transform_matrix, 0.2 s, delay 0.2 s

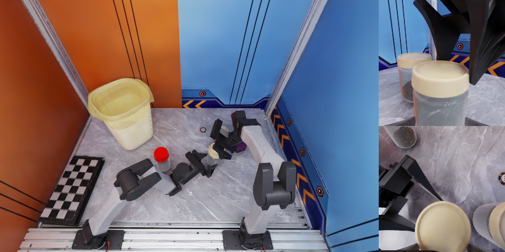R 351 -231 114, 19 50 -85, 95 -32 2, 70. L 345 -178 43, 62 -78 6, -79 -62 0, 71. Camera -126 -67 881, 64 0 -77, 0 -100 0
right matrix: 0.257 0.948 0.185 0.351 0.808 -0.317 0.497 -0.231 0.530 0.022 -0.848 0.114; gripper: 0.070
left matrix: -0.037 -0.786 0.618 0.345 0.050 -0.619 -0.784 -0.178 0.998 0.002 0.062 0.043; gripper: 0.071

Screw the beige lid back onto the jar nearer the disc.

right matrix: 0.456 0.847 0.272 0.343 0.732 -0.531 0.426 -0.229 0.505 0.004 -0.863 0.110; gripper: 0.059
left matrix: -0.025 -0.796 0.604 0.338 0.033 -0.605 -0.796 -0.181 0.999 0.000 0.042 0.036; gripper: 0.061
